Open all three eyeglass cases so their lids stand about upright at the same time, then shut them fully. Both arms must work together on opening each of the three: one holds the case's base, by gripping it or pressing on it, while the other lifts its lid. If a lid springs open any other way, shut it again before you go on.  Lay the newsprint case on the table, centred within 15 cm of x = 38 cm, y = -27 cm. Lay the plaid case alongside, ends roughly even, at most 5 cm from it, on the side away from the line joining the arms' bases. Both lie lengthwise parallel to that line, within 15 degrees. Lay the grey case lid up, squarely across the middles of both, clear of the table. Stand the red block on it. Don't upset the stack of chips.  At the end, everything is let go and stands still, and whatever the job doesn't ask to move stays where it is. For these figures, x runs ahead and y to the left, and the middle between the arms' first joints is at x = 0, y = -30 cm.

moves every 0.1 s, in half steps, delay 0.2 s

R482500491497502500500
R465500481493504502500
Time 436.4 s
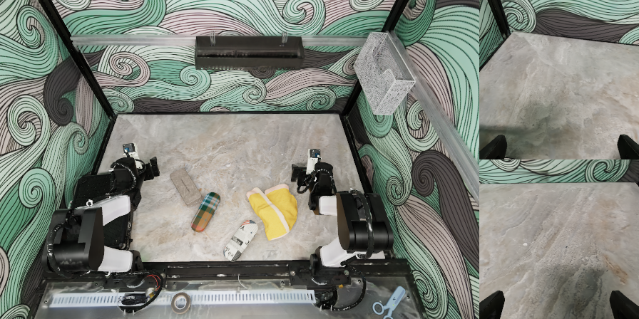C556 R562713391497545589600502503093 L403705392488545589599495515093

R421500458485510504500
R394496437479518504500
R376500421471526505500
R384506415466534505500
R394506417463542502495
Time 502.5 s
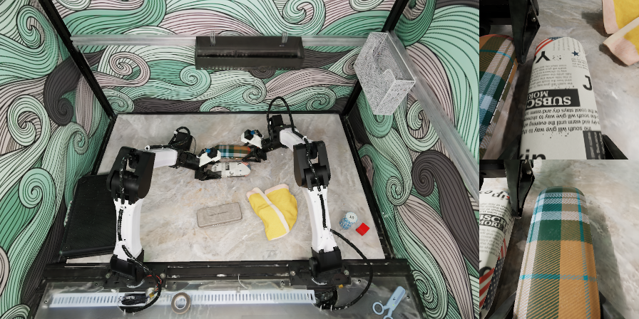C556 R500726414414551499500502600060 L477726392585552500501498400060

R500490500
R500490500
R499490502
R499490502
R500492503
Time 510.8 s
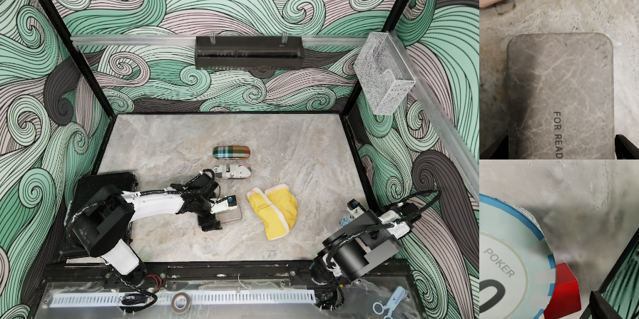C556 R609726330510595530582476552057 L477730343541591507518499402086

hold
hold
hold
R500500497500500500460 L498500499499498502460
R498500499500500500460 L498500499499498502460
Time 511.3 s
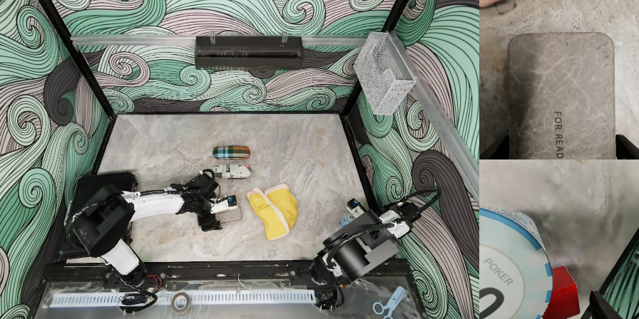C556 R609726330509595531582475551057 L477730343541591507518499402086

R498500499500500500472 L498500499499500502462
R498502496499500502477 L498500499500500500463
R498502496499500502477 L498500499500500500463
R498502496499500502477 L498500499500500500463
R502484497 L498480499
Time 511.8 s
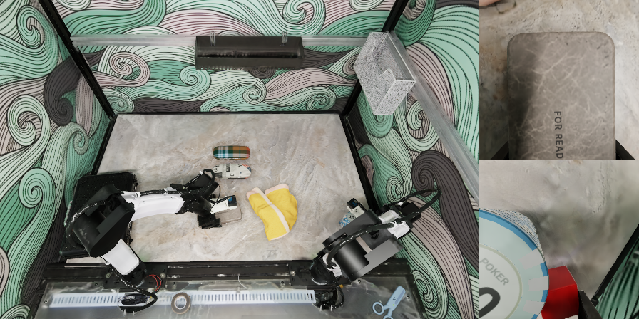C556 R609726330509595531582476551034 L477730343541591507519499402068

R509468494 L498460499
R513442492 L499422502500498500490
R524420495 L504384505
R521394499 L517386548504474495490
R510380497 L524408584505450494490
R489380504 L525446627502418497490
R474386508 L524472657498394499490
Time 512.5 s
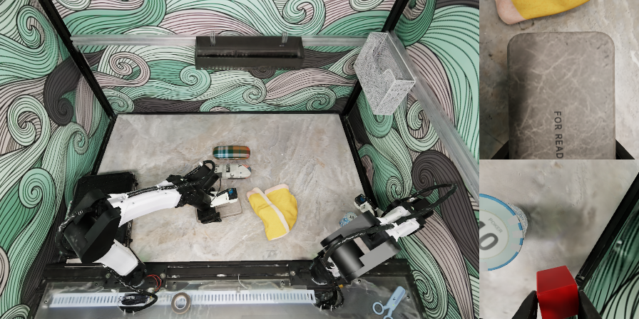C556 R613710330511594531582474551034 L480715349539591512531499405068

R440424530497498508490 L524478684501376498490
R416456552496500512490 L524470694505368496490
R390480572495502514490 L522462693509366494490
R383484585495508514490 L517460689509366494490
R383482595497514510490 L503472658507382498490
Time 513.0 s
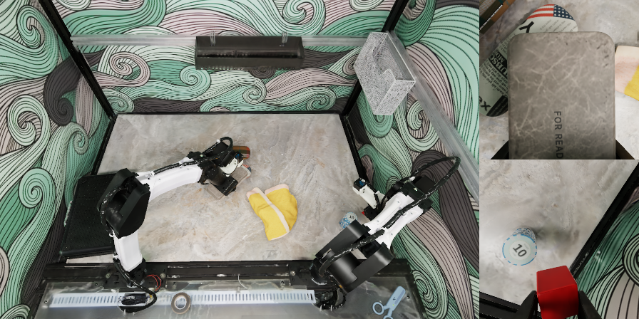C556 R601700340503595531579479558033 L487715379522593530582499443068

R388480601498520509490 L490482628504398501490
R396478607500524507490 L473502572502430504490
R397478615501524508490 L466516535501454506490
R397476623505524506490 L463510509501474506490
R395476629507522508490 L473496512505484504490
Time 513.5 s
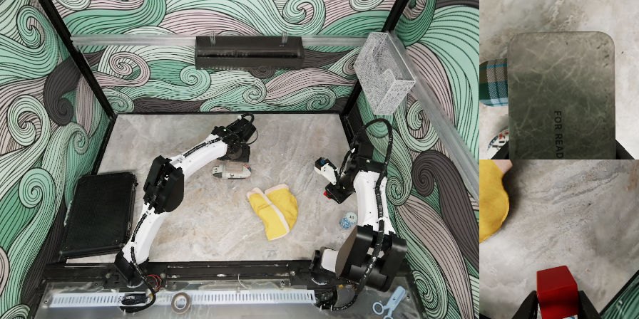C556 R572700358492597524578491562033 L492716402504592539600499494068

R392476632508520509490 L481492515506490502490
R388476634508518509490 L482488517506494502490
R390476628510516510490 L484486518506494502490
R393476622510514510490 L484486518508496503490
R415478602508512509490 L485486516506496502490
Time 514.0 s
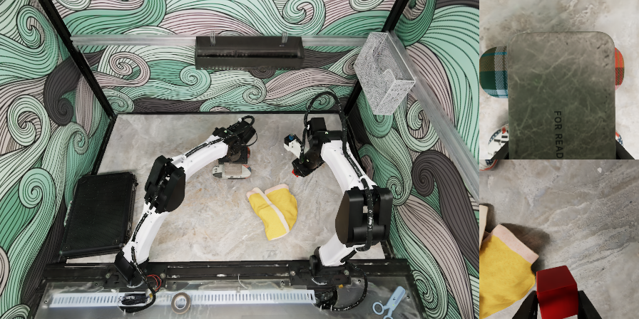C556 R546699381486597522580498560033 L490718401501592538600499499068

R433478582507510508490 L490488513506498502490
R461480551506508505490 L496488509
R480482530505506504490 L502490504
R492484517506504502490 L505490504
R496484515506504502490 L506490502
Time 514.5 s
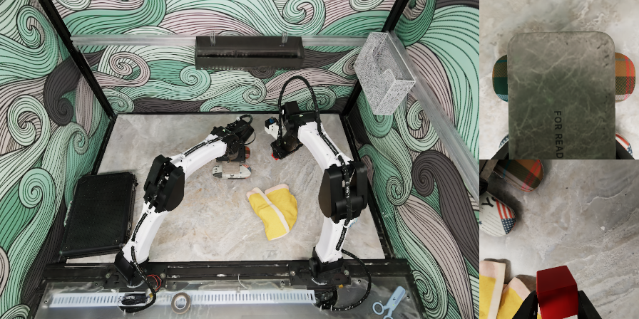C556 R533698394483596523582501557033 L488717403498592540600501501068

R495486516507502500490 L506490502
R495486516507502500490 L506490502
R497486518507502500490 L506490502
R498486516507500500490 L506490502
R498490513 L506492502
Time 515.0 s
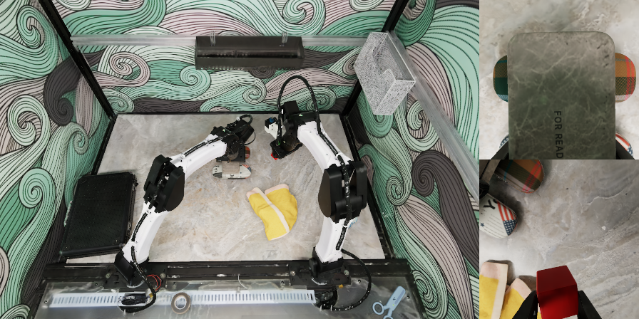C556 R533697395483595524583501556033 L488717403498592540600502501068

R500496507 L506492502
R501500506 L504492501
R501500506 L503492502
L502494501
L502494501
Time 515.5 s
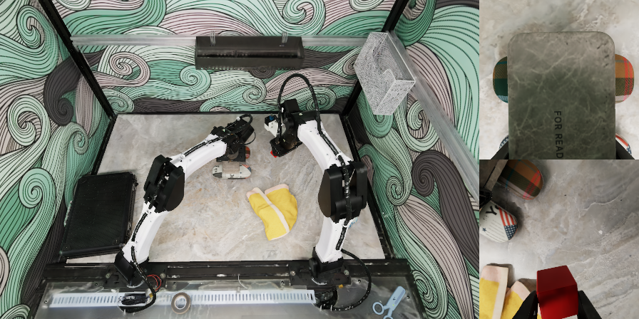C556 R533697396482595526583500556033 L488717403499591541600501501068

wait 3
L500512500
L499524502
L499532502
L497540498
L495538496
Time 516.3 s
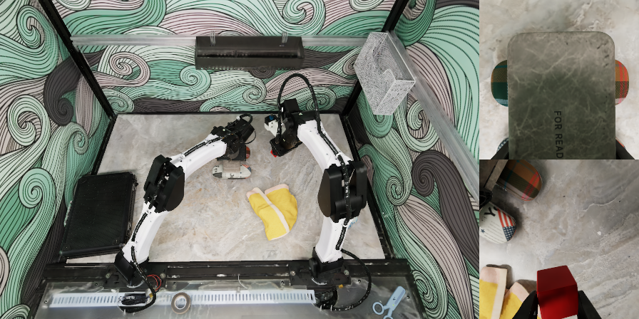C556 R533697396483595526583500555033 L489717404500591542600500500068

L495536496
L494532495
L493530492
L493528492495498504490
L493526492495498504490
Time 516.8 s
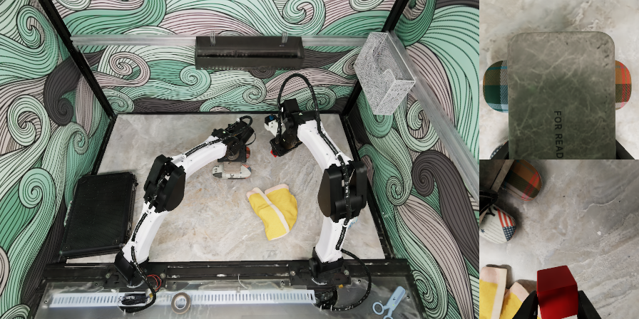C556 R533697396483595526583500555033 L489719405501590543600499500068

L493526492495498504523
L492526491495498504523
L493526492495498504521
L490526490493500502500
L492522491493500502500
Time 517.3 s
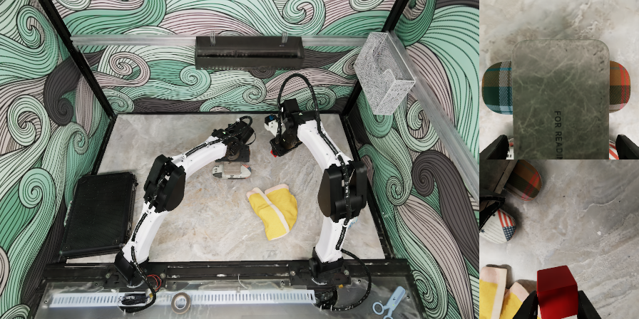C556 R533697396483595526583500556033 L489719405501590543600499500090

L493518492495500504500
L496490492
L497472488
R498500499 L497438480
R497500500 L501404476
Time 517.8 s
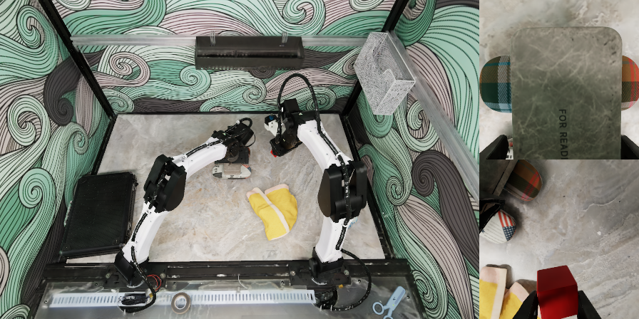C556 R533697396483595526583500556033 L488721404499591541600501500090

R472502504500502497490 L479372469504498498500
R447502507501502496490 L453356459508500496500
R396506514502502491490 L401380452514500498500
R367512517502504487490 L359416454519500502500
R349514521502508484490 L333448466520500503500
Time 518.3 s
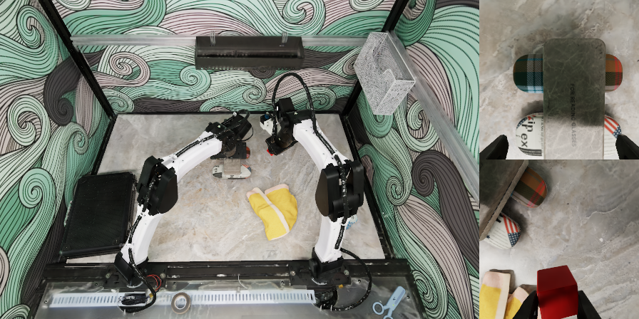C556 R525696398484595528581497558033 L483702398501590544600499501090

R351516520502512484490 L333456489527502501500
R382518516500516483490 L347454497534506498500
R412524511499518482490 L356450494535508497500
R460538500496518485490 L384450497532512497500
R496550495494516488490 L408454503528512496500
